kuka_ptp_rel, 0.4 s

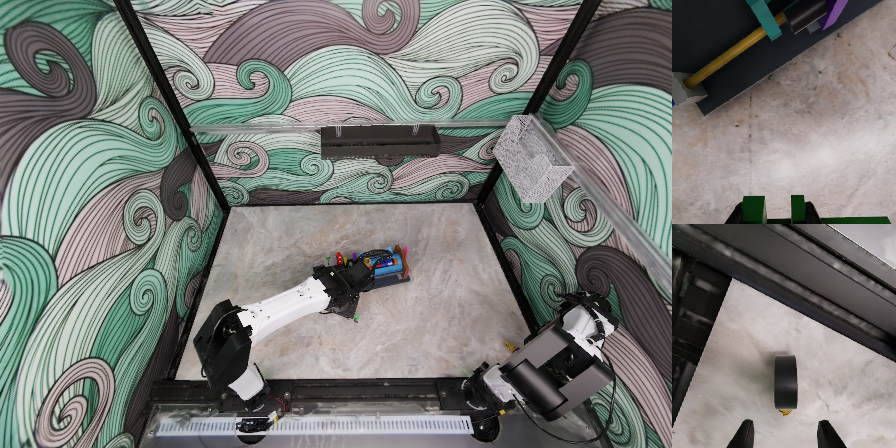R joints -58 75 48 -64 4 94, 93 -474 80, -6 -2 -100, -47 88 1, 36. L joints -53 92 70 -57 -13 -32, 221 65 117, 29 -2 -96, -32 -94 -8, 32. Camera -114 61 905, 64 1 -77, -1 -100 -2

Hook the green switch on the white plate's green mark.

R: GRIP(36.1)
L: PTP_REL {A1 0.61, A2 -7.34, A3 -5.03, A4 8.16, A5 -5.12, A6 14.99}
L: GRIP(0.0)
